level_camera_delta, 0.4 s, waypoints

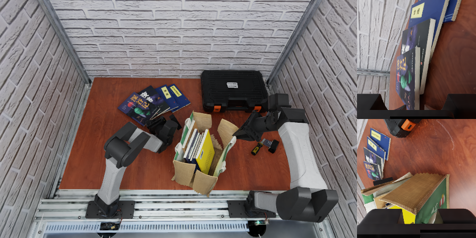R 243 696 364, -46 83 33, 68 56 -47, 11. L -151 901 540, -37 34 86, 41 89 -18, 32. Camera 928, 1 84 54, 100 -1 0

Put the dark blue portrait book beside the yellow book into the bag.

R500500500500500500489 L480503519499502500499
